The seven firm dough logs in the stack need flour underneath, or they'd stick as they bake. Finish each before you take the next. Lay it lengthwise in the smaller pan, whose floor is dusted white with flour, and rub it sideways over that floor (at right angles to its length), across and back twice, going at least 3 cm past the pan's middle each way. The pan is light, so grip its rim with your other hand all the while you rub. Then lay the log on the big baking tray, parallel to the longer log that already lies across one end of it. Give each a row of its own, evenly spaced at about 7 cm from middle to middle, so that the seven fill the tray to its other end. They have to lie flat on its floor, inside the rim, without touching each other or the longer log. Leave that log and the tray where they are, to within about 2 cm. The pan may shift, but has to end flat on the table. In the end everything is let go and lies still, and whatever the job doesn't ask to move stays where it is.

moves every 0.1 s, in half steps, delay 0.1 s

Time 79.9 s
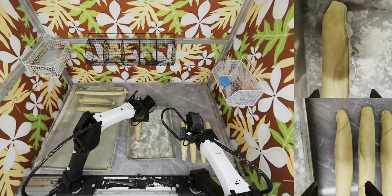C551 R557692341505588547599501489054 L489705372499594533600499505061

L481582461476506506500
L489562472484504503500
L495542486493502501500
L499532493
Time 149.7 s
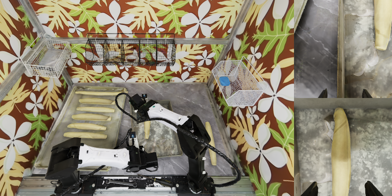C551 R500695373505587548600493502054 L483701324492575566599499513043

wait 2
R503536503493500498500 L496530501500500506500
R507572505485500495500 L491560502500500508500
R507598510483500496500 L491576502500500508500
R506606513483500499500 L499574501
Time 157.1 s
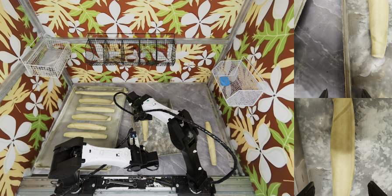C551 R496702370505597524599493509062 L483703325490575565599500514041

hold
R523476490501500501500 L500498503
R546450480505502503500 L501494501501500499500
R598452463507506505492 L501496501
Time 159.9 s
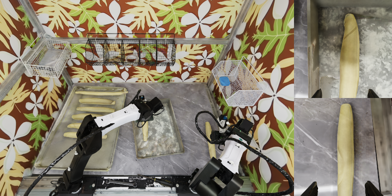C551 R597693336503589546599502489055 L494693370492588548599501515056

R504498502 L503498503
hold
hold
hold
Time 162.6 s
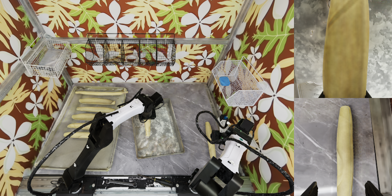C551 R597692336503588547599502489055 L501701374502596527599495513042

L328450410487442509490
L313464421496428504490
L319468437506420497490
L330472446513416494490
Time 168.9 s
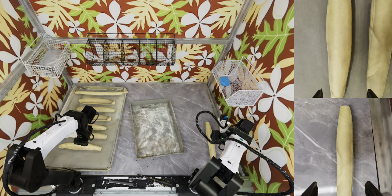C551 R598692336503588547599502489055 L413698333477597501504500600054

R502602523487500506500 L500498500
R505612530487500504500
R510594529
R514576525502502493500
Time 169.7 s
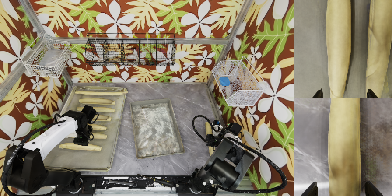C551 R599716339500592538599504489055 L413698333477597502504499600054

R497526505503502500460
R494522503501500501460
R493518501501500501463
R491518502501500501464
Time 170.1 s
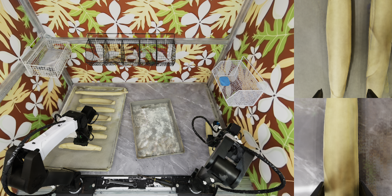C551 R599718340502592539599503489038 L413698332477597502504499600054

R493518501501500501464
R493518501
R505462517509500495490
R517406531516500488490
R511364530515500489490
R504336531515500489490
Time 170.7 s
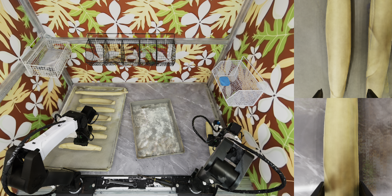C551 R600713340503591540599502489037 L413698333477597502504499600054

R439388525506496497490 L530496503501514507488
R373456512494492508490 L559494506502528511488
R329510514488492511490 L605494500505550520493
R328526521490498509490 L629492494507560526500
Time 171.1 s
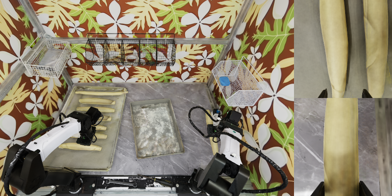C551 R590695347505589546600497497037 L419698332475597506518499598043

R342518545496504501490 L642490491513568529500
R355504569503510497490 L642488491515566529500
R358500582507512496490 L638488492521566529500
R358490590516514497490 L639488493525568528500
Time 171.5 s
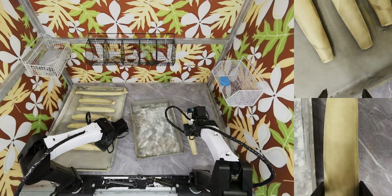C551 R560701350498594535600499509037 L445698330469592524558499581043

R351482594521514497490 L639488493528570526500
R346482592523512498490 L643486498531574523500
R342488588521510500490 L646488501533576519500
R340490585520508501490 L646492501534578517500
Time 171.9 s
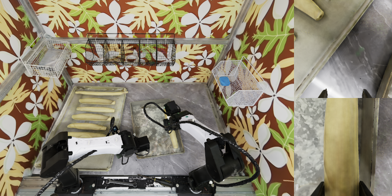C551 R534703359500594535599495514037 L469697326474584547586498551043

R342492578518506500490 L609514504528560513500
R342494572516504499490 L573534510521542508500
R374494557514506498490 L539530513514522504500
R404496540511506498490 L521520514510512505500
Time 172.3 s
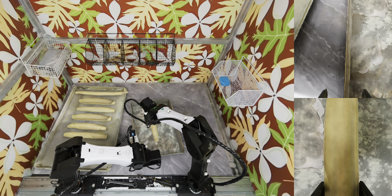C551 R507705370499592538598494518037 L484699324487577562598499522043

R455494525510508496490 L514510509507506502500
R483490518509508498490 L510506508505502503500
R498488513509508498490 L505508506
R498486515509508498490 L503508506
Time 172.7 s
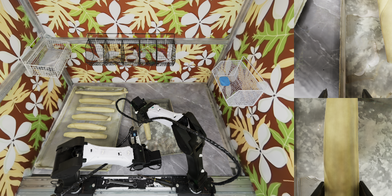C551 R499706372500592538598493517037 L486700325489576564598498519043

R495486515510506499490 L504506504
R493486517511506501490 L504500504
R492488515508504500490 L505496503
R492492512507502502490 L504496502
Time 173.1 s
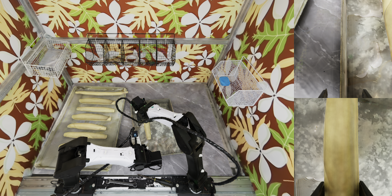C551 R499705372502592540598491515037 L486702326487575565598500518043

R492492510507500502490 L506498500
R496498504
hold
hold
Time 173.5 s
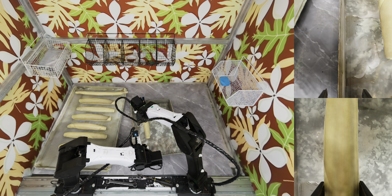C551 R498704374502590543599492514037 L486701326488575566598500518043

R500502497
R502504496
R502504496
R502504496
R504504496
R504504496
R503502497
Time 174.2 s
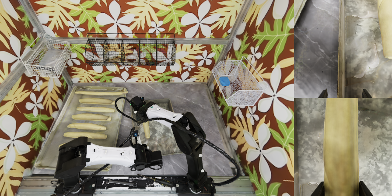C551 R498704374501590543599492514037 L486701326488575566598500518043

hold
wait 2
R500532494493500498490 L496530498498500504500
R503566489486500494490 L492562497498500507500
R503584489488500495490 L492580497498500507500
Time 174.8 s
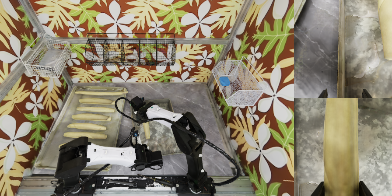C551 R498705374502591542599491514037 L487703326487575565598500518043

R503594489488500495490 L489584497
R502576490493500498490 L495562497499500499478
R494552500 L500546500500500494478
R491536502 L500528500500500494468
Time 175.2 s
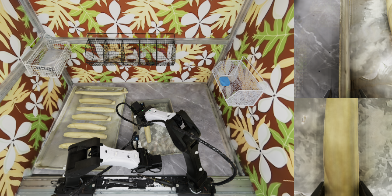C551 R500717372506592538598488515037 L485714326485574565598504518027

R496538498 L493524495497500500479
R496540496 L498526491494502500491
R496542496 L496526493494502500491
R531522502498500507490 L496530493494502500491
R569502508501500510490 L496534493
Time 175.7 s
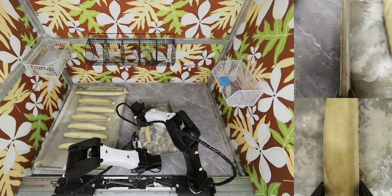C551 R499717373505591540598488515037 L485714327485573567598503519010

R609502510497500508490 L495532491494502503491
R648506515490500501490 L492532491493502504491
R649506516488498495490 L478532488489502512492
R637506511488496495490 L471534486489502515492
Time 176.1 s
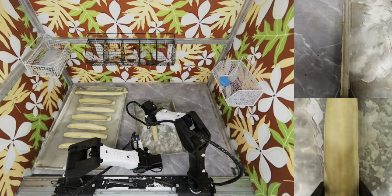C551 R514717375501591540599494512037 L489714328491572568598495519009

R594500509490492495490 L468534483489502518492
R562494509492492497490 L466534483489502518492
R475506499490492498490 L464534484488502519492
R403516488487494498490 L464532484488502519492
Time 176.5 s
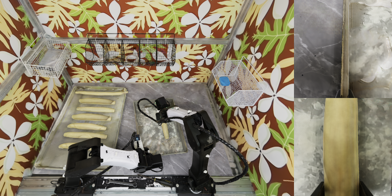C551 R529717378502593538599493512037 L490714328492572569598494519009

R358516483487498498490 L464532484488502519493
R330516470486498502490 L466532483488502519493
R348516459483502505490 L466532483488502519493
R373518458481506503490 L466532483488502519493
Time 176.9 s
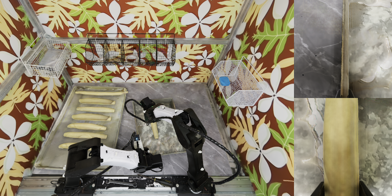C551 R507717378503593538598490517037 L489714328491572569598493519009

R421516466482510500490 L467532484488502519493
R453518472483510499490 L467532484488504519493
R544510477483508499490 L467532484489504521493
R617504481482504498490 L467532484489504521493
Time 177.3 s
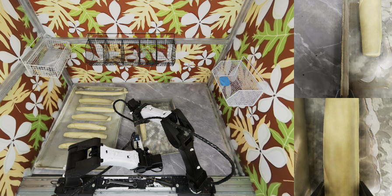C551 R493717376502594535599492515037 L489714328491572569598493520008

R660506483480500496490 L467532484488504519493
R689504494481502493490 L467532484488504519493
R668506502483500493490 L466532483489504521493
R639506502488494495490 L466532483489502521493
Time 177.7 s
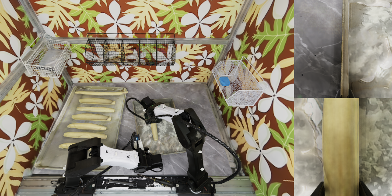C551 R514717376503595530599493511038 L490714328492572569598493519008

R595506498489492497490 L463532482488502522493
R565504495489492497490 L463532482488502522493
R481510490489492497490 L461532484488502522493
R409516488487496498490 L460532482488502522493
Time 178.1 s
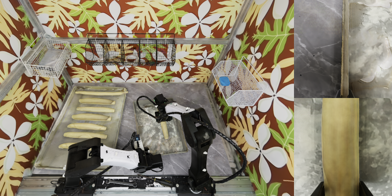C551 R528717378503596528599493512037 L490714328492572569598492519008

R365516482487498498490 L460532482488502522493
R334516471487498501490 L460532482488502522493
R346516458484502503490 L463532482488504522493
R369516456483508505490 L463532482488504522493
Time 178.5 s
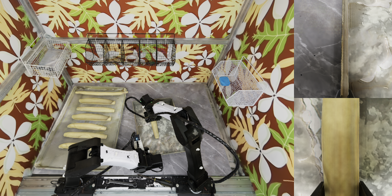C551 R508717378505596529598490517037 L490714328492572569598492520008

R418518463483510502490 L463532482488504522493
R452518468482510500490 L463532482488504522493
R499504469489508499490 L463532482488506522493
R526490466496504501490 L463532482488506522493
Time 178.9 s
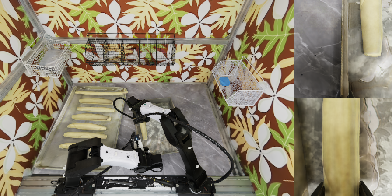C551 R493717376504596527599492515037 L490714328492572569598492520008

R527492467494500500522 L468524483489506521493
R524492470493500498522 L473516484489506518493
R512494484494500500520 L478508485489506515493
R511498488494500500500 L482500486489506512493
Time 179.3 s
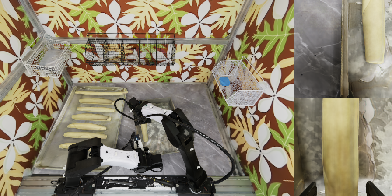C551 R495716373504596527599492514057 L490714328492572569598492520008

R504446496497500503500 L485496486489506512535
R494390505503500506500 L486492488491506511535
R532366488501504504500 L498466489491504505525
R574366463500508503500 L512438492495502494500
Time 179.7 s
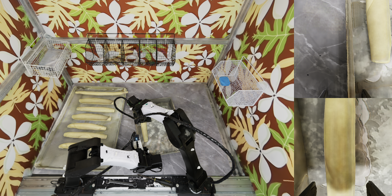C551 R494709374502596529599493514058 L488714327489573568598497519041

R640418428500514500533 L512410492495502494500
R680472416501518499533 L510388496499502490500
R696508418506520500517 L511378530496502490511
R680506437515518505500 L509384561493504493511
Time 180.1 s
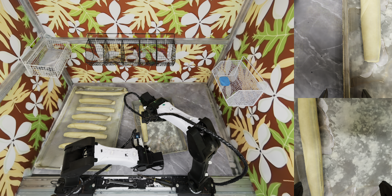C551 R515694363503595532600495505090 L489706327490575566598497518044

R665498454522516507500 L515424616483504499506
R659492459524514508500 L516460652476506503500
R633494469519510507500 L522478665471510504500
R608500473514504506500 L527488659469516504500
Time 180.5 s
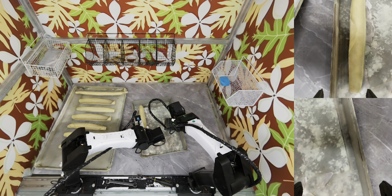C551 R547694353507590542599498489090 L491695347490580560597496522052

R553504487507496505500 L525484593477518502500
R514510495501490504500 L519478536487518498500
R490510501498488504500 L512480492492516500500
R489510499497490505500 L516480485497512497500
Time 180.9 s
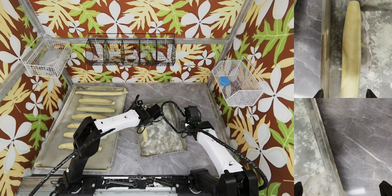C551 R558693351508588547599499484090 L492697364489586550598501520052

R490510498496492504500 L513476494500506494500
R492512497496494504500 L513474499502502493500
R492510497497494503500 L510474502505502493500
R496510498 L511474503505500493500
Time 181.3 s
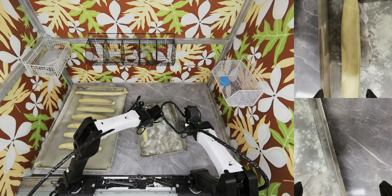C551 R557693351506588548599500487090 L493697363490587548599503516052

R499506499 L507478502503500495500
L505480503503500495500
L503484503
L500488503
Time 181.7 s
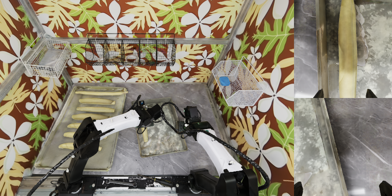C551 R557694351504588547599501489090 L494695363492587549599501515052

L499494501
hold
hold
hold
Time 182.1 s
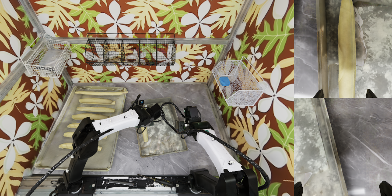C551 R557694351504588547599501489090 L494694363492586550599500515052

hold
L501500526497500500500
L504498550492500500500
L506500546493500501500
L496524528493500507500
L487548498488502514500
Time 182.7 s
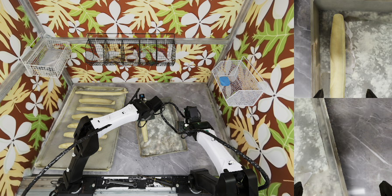C551 R557694351504588547599501489090 L496687370497586551598493516052

L492550491488504514500
L496548493491502511500
L497546494491502511500
L497540494492500510500
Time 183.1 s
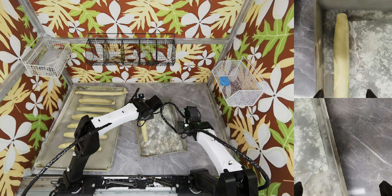C551 R557694351504588547599501489090 L495689370495587549599496516052

L496524496494500505500
L497506497
hold
L500496500
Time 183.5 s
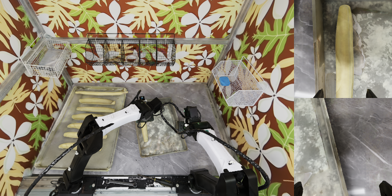C551 R557694351504588547599501489090 L495694369492588546599500515052

L500496500
L500496500
L500496500
L500496500
L500496500
L500496500
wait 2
L504516510489500497500
L510538520478500493500
L511568528465500491500
L504598531455500495500
L488618508457502503500
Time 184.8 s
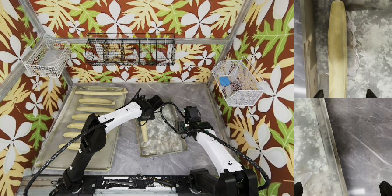C551 R557694351504588547599501489090 L497698372497592538599497516052

L481622485464504508500
L486592475477504504500
L497568481487504501500
L504550496496504498500
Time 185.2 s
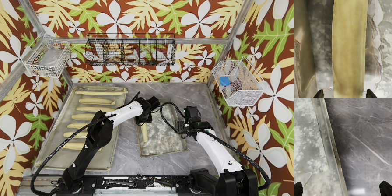C551 R557694351504588547599501489090 L493713372493597522598503517052

L507542505
L505538506499502499460
L504534504499502501460
L499534501497500503463
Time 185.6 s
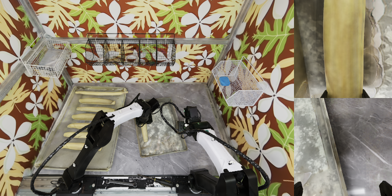C551 R557694351504588547599501489090 L494716372495598522599501516038

L497534500497500503464
L497534500497500503464
L497534500
L508472512504500496490
L519410521510500491490
L516372518510500491490
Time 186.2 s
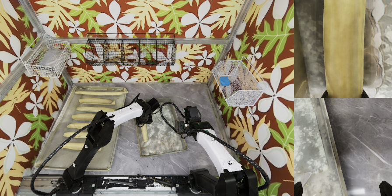C551 R557694351504588547599501489090 L494715372495598521599501516037

L511348515509500492490
L457376477501486499490
L405408440494472505490
L357448410491452508490
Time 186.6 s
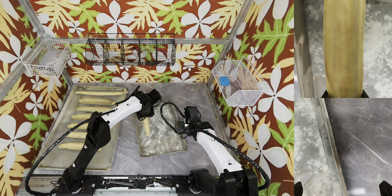C551 R557694351504588547599501489090 L496699373499597525598496518037

L346454410500440503490
L348456424512430495490
L356462439519426491490
L361470445522424491490
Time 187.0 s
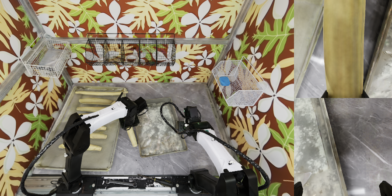C551 R557694351504588547599501489090 L470697353487598513591507542037

L361476445520424493490
L360480440519424497490
L357484437517424498490
L356486433516426499490
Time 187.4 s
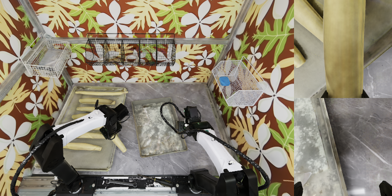C551 R557694351504588547599501489090 L447697340484598511570504571037

L354490430513426502490
L352492426511428503490
L350494420507430505490
L350498417504434507490
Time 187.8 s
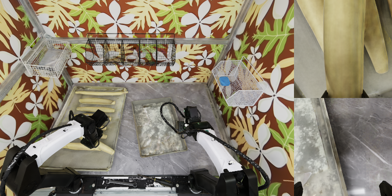C551 R557694351504588547599501489090 L424697329482598509538499592037

L356502417500438508490
L397522439497458508490
L437540463494478508490
L473532484495498507490
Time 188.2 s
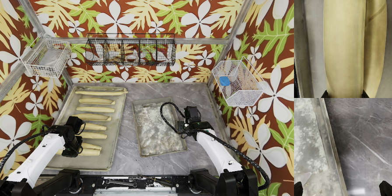C551 R557694351504588547599501489090 L403700317479598502503499600037

L486512505503502506490
L489496512507502505490
L490492509505502506490
L490492504503502506490
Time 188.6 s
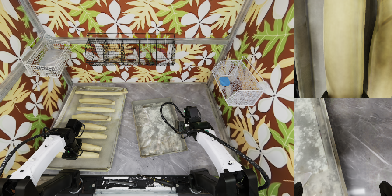C551 R557694351504588547599501489090 L402704316479598500504500600037

L490492501
L490492501
L490494501
L493494501
